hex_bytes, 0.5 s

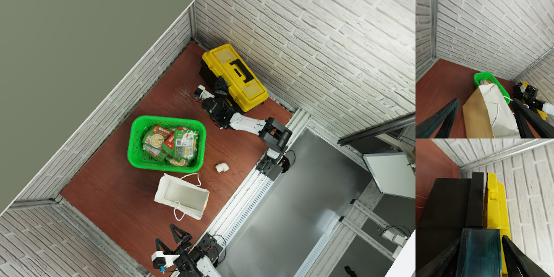R 57 1261 492, 9 24 97, 25 -95 21, 63. L -156 1051 -174, -60 21 77, 63 -47 62, 88. Camera 1443, 0 98 17, 100 0 0

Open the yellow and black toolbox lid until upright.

7FC7DD7F17EB8077BF57D800800800800800800000
